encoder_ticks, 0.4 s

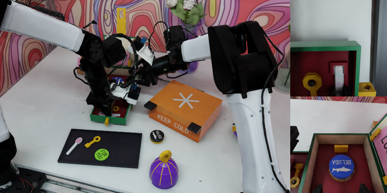R joints 31 130 96 -15 -56 -44, 391 88 103, -10 90 -43, 99 11 1, 44. L joints -31 99 63 -48 7 55, 267 123 41, 2 -17 -99, -99 -11 0, 7. Camera -243 -130 566, 74 20 -64, 26 -97 0
2403,3530,3137,1876,1416,1547,44,1697,3177,2765,1505,2131,2669,7

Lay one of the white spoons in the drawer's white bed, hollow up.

2403,3532,3142,1859,1424,1544,45,1696,3179,2768,1501,2129,2664,20
